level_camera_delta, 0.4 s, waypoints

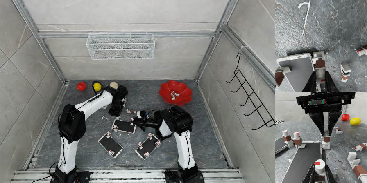R -34 825 444, -97 10 21, 21 2 98, 17. L -136 805 485, -2 100 9, 31 -8 95, 13. Camera 879, 0 76 65, 100 0 0

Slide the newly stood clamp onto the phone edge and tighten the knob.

R500500500500500500483 L498501478490502499487
